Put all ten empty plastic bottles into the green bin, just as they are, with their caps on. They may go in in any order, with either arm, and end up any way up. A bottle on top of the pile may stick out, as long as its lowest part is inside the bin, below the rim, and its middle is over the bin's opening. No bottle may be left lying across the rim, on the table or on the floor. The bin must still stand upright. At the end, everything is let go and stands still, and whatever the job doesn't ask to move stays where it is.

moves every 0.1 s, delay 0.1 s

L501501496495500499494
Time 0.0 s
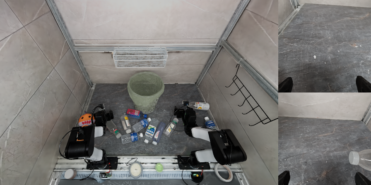C550 R585695377506533594600494496093 L424709373481549585598502521092

L501502492490500498494
L502488490488499496500
L503472491487499494500
L504467489484498491500
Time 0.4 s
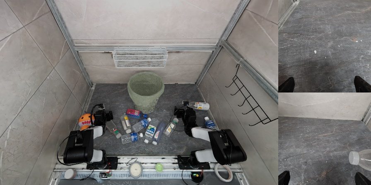C550 R585695377506533594600494496093 L425708371481555581598502521087

L505474484479497488500
L507491475470495484500
L508502469464493481500
L507507463460490479500
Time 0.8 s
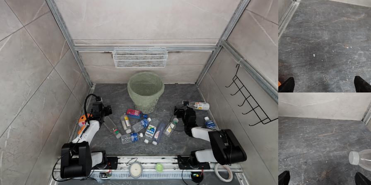C550 R585695377506533594600494496093 L426694371486567573597496523087

L508511460457487477500
L509514455453483477500
L510512453450481477500
L510510454450479479500
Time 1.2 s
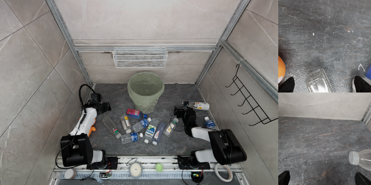C550 R585695377506533594600494496093 L427693366495590542592488537087

L509507455450478481500
L508506460454479485500
L506504466459481488500
L503503476471487493500
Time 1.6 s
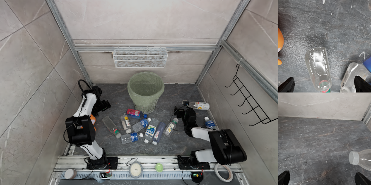C550 R585695377506533594600494496093 L428695362506600502581494558087

L500501485482493496500
L500499487489496498500
L500497489493497499500
L500498489494498499500
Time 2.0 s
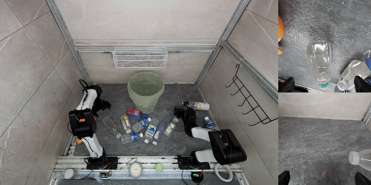C550 R585695377506533594600494496093 L429696361510599488577500563087

L500498490494498499500
L500498491494498499500
L500498491494498499500
L500499492495498499500
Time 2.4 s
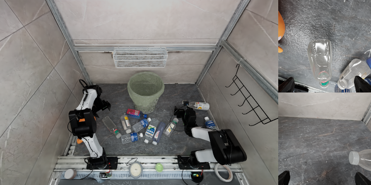C550 R585695377506533594600494496093 L429696360510599486577501564087

L500500494497499499500
L500500496
hold
hold
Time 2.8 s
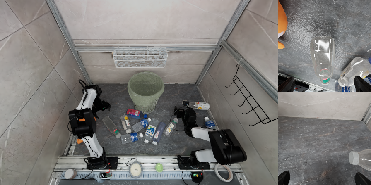C550 R585695377506533594600494496093 L428696358511598483576503565087

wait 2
L502506502502498501500
L503512503504497501500
L505517501505497501500
L507517501506497501500
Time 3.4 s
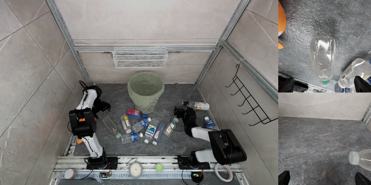C550 R585695377506533594600494496093 L429698357511598482575504566087

L506525504508498501500
L505535507509499501500
L506542505507501501500
L505544505507502501500
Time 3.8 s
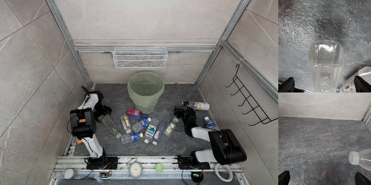C550 R585695377506533594600494496093 L430709354512598482573504568087

L505536506506502501500
L504531504504501501500
L504521504502501501500
L503513502
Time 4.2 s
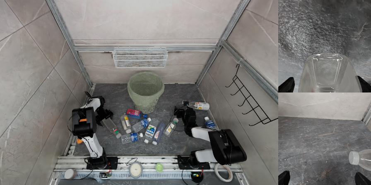C550 R585695377506533594600494496093 L431719352512598483573503568087

L503507501501501500460
L503504499500501500460
L503502498499502500464
L503501496499502500475
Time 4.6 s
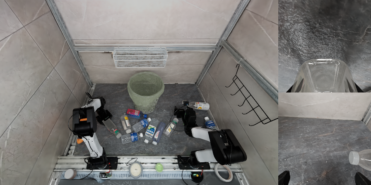C550 R585695377506533594600494496093 L431721353512598483573503568057

L503496493497502500476
L503490491496502500476
L502474489495502500490
L501458491496502500490
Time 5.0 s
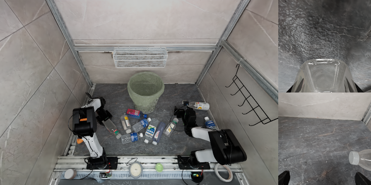C550 R585695377506533594600494496093 L431720351512597480573505568057

L499444497
L499437498
L498444503502502501490
L499456506504502501490
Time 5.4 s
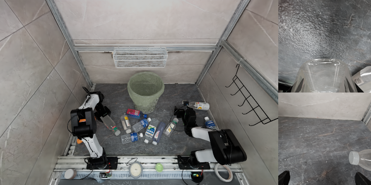C550 R585695377506533594600494496093 L431706354512597480573505568057

L500473501503502500490
L500484497
L500490495
L500491497
